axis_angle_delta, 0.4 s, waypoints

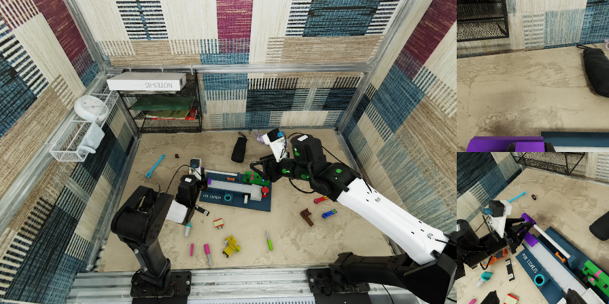R 297 -32 304, 53 70 -48, 63 -70 -33, 52. L 413 190 98, 95 -16 -27, -17 -99 -2, 18. Camera -109 69 863, 63 0 -78, -2 -100 -1

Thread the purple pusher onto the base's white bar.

right position: 0.0 0.0 0.0; gripper: 5.3
left position: -0.2 -0.7 0.0; rotation: -0.53 0.11 -0.84 1.8; gripper: 1.4
